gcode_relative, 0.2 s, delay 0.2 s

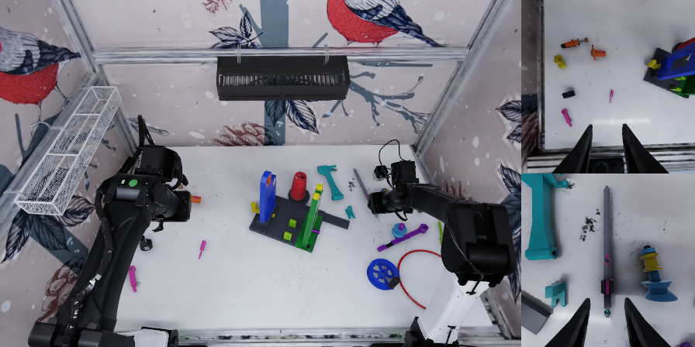R 440 -319 46, 47 6 -88, 12 -99 0, 45. L 288 277 249, 42 0 -91, 0 -100 0, 38. Camera -126 71 876, 65 0 -76, -1 -100 0

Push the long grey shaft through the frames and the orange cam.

T1 G91 G1 X4.6 Y1.5 Z-10.6 A0.1 B0.1 C0.2 S46.3
